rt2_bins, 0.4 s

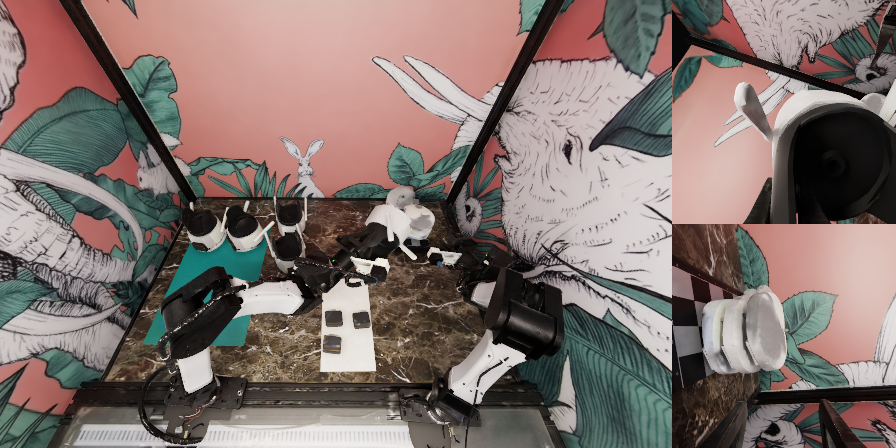R 453 -377 136, 91 40 -10, 16 -13 98, 53. L 349 -112 266, 70 -68 22, -5 -34 -94, 17. Camera -56 -34 795, 64 3 -77, 6 -100 1

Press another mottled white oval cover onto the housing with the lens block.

0 128 130 125 108 113 129 114 128 128 128 128 128 127 255
